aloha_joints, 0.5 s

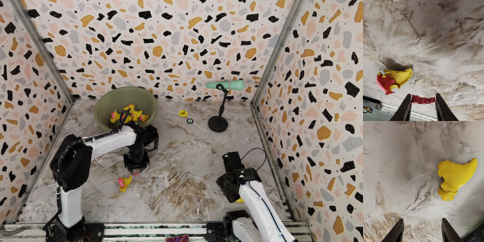R joints 7 50 33 -63 3 67, 145 -295 66, 20 -3 -98, -85 -51 -16, 49. L joints -40 113 86 -76 2 -57, 236 99 62, -20 11 -97, 28 -95 -17, 31. Camera -161 -72 876, 65 -4 -76, -2 -100 3
[-0.696, 1.981, 1.497, -1.319, 0.037, -0.993, 0.33, 0.129, 0.867, 0.578, -1.094, 0.049, 1.162, 0.53]

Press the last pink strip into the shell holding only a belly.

[-0.679, 2.031, 1.518, -1.433, -0.051, -0.889, 0.00, -0.181, 1.046, 0.628, -1.168, 0.000, 0.958, 0.54]
